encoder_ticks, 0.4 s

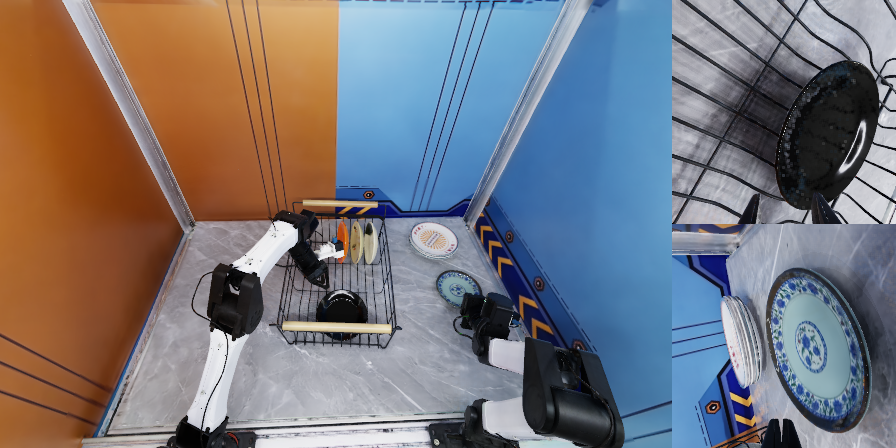R joints -17 82 17 34 -5 86, 339 -396 76, 85 -18 -49, -48 10 -87, 0. L joints -24 137 128 -82 30 33, 384 43 109, -23 -45 -86, -79 -44 44, 29. Camera -99 34 852, 70 -4 -71, -4 -100 1
1849,2980,2246,2440,1994,3031,0,1777,3612,3505,1114,2393,2428,29

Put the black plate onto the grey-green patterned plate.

1840,2863,2278,2291,1976,3022,30,1775,3643,3479,1149,2453,2495,30
